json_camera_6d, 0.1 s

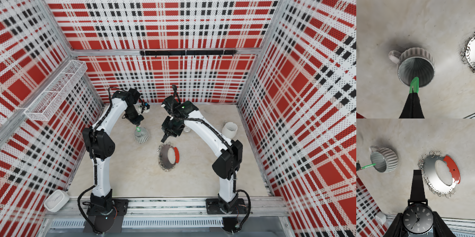R -52 75 775, -35 46 82, 85 53 6, 40. L -248 32 905, 9 57 82, 76 49 -42, 1. Camera 875, -1 -64 -77
{"right": {"position": [-0.052, 0.075, 0.775], "rotation": [0.400, -0.714, 0.575, 0.849, 0.525, 0.062], "gripper": 0.040}, "left": {"position": [-0.248, 0.032, 0.905], "rotation": [0.641, -0.661, 0.389, 0.762, 0.489, -0.425], "gripper": 0.001}}

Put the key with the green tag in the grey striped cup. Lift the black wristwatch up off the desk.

{"right": {"position": [-0.054, 0.072, 0.778], "rotation": [0.402, -0.717, 0.569, 0.847, 0.528, 0.066], "gripper": 0.033}, "left": {"position": [-0.247, 0.031, 0.905], "rotation": [0.643, -0.663, 0.383, 0.760, 0.491, -0.425], "gripper": 0.000}}
